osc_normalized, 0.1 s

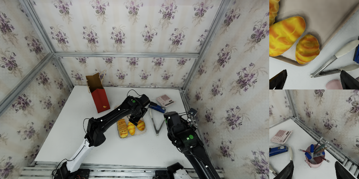R 227 -361 278, 62 -63 -46, -71 -71 0, 70. L 335 -107 112, 16 -19 -97, 78 -58 24, 87. Camera -87 -67 873, 68 0 -73, 1 -100 1

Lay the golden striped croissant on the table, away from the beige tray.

[0.000, 0.000, 0.000, 0.000, 0.000, 0.000, -0.47, 0.001, -0.002, -0.019, 0.005, -0.002, 0.001, -0.85]
